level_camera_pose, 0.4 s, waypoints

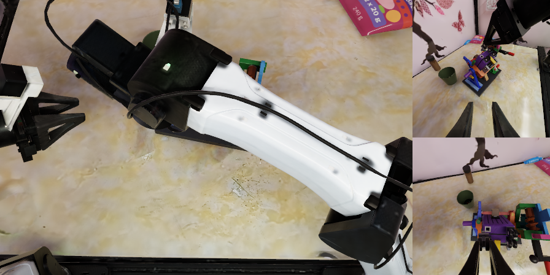R -49 459 325, 6 69 72, 99 7 -15, 16. L -219 479 260, 84 33 44, 46 2 -89, 28. Camera 712, -1 91 41, 100 1 0
R488615331506569572599507485016 L445620315584533544546502411028

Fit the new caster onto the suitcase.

R489621332511572568598504481000 L446619313585530543545500411027
